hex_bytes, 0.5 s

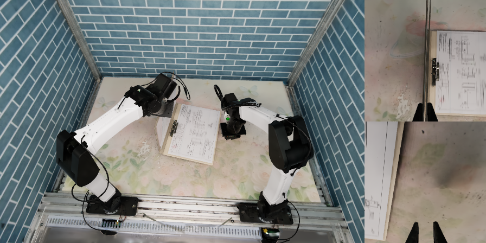R 210 844 486, 0 100 5, 100 0 9, 16. L -86 675 527, 7 83 56, 98 4 -18, 6. Camera 906, -1 82 57, 100 1 0

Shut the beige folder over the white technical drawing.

5B3DDC5F37B4BDF90E7586B89EE836B1186FB09FFF
